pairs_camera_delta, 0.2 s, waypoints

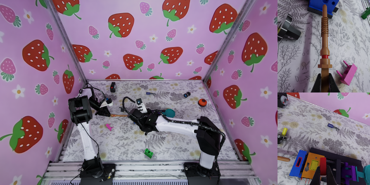R 36 119 840, 3 -30 95, 95 -29 -12, 10. L -223 166 944, 71 63 32, -2 47 -88, 12. Camera 883, 0 -64 -77

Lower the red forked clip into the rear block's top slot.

R: position x=-42 y=-2 z=+10 rotation rx=+6.9 ry=-6.9 rz=+13.6 grip=-10 | L: position x=+0 y=+0 z=+0 grip=-12
